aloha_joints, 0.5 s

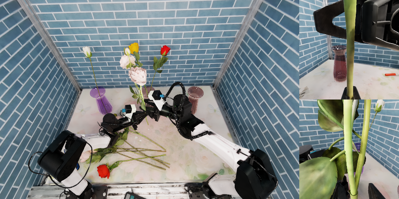R joints 31 81 57 19 -35 -5, 328 3 329, 41 91 -7, 91 -41 4, 38. L joints -29 100 40 70 41 -6, 331 -5 246, 33 -93 13, -94 -33 -1, 4. Camera -60 -25 846, 63 0 -78, -2 -100 -2
[-0.502, 1.745, 0.705, 1.221, 0.711, -0.110, 0.04, 0.545, 1.417, 1.003, 0.334, -0.606, -0.092, 0.41]

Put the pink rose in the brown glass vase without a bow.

[-0.501, 1.745, 0.706, 1.220, 0.710, -0.112, 0.00, 0.547, 1.417, 1.006, 0.344, -0.600, -0.096, 0.00]
